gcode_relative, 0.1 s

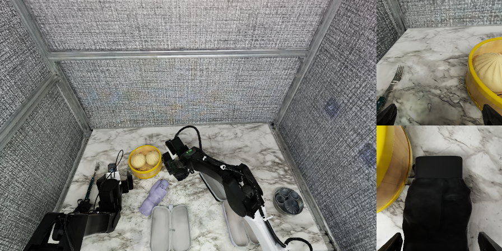R 462 51 36, 44 27 -86, 53 -85 0, 82. L 383 317 86, 92 22 -34, 18 -98 -12, 92. Camera -64 19 864, 69 -4 -72, -5 -100 1

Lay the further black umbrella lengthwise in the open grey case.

T1 G91 G1 X-0.1 Y0.1 Z-2.8 A0.0 B0.0 C0.0 S82.2
